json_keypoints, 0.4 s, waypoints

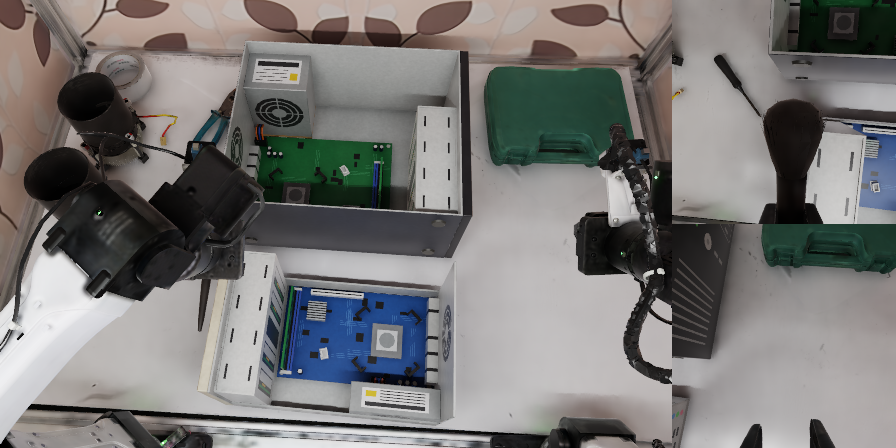R 267 -307 229, 57 3 -82, 4 -100 -1, 24. L 238 171 252, 38 7 -92, -2 -100 -8, 12. Camera -3 1 857, 41 2 -91, 0 -100 -2
{"right": {"points": [198.5, -310.3, 327.3, 266.0, -284.9, 228.8, 267.7, -328.9, 228.5]}, "left": {"points": [192.7, 162.4, 363.0, 237.8, 155.1, 250.9, 238.4, 186.8, 253.5]}}

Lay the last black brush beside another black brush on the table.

{"right": {"points": [198.5, -310.3, 327.2, 266.0, -284.7, 228.8, 267.7, -329.0, 228.5]}, "left": {"points": [198.3, 335.2, 334.8, 232.6, 323.8, 219.9, 231.8, 343.8, 219.4]}}
